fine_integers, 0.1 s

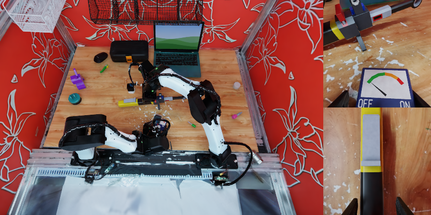R 317 63 67, 0 39 -92, 100 6 2, 48. L 171 -15 33, 84 -26 -48, -31 -95 -3, 78. Camera -154 -33 869, 46 0 -89, 2 -100 1
31673,6257,6694,-19382,-20710,-4168,4830,17122,-1456,3312,25588,-4339,15171,7753

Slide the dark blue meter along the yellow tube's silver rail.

31170,6277,4815,-19471,-20750,-3847,4852,17246,-2288,2545,25468,-4486,14707,7758
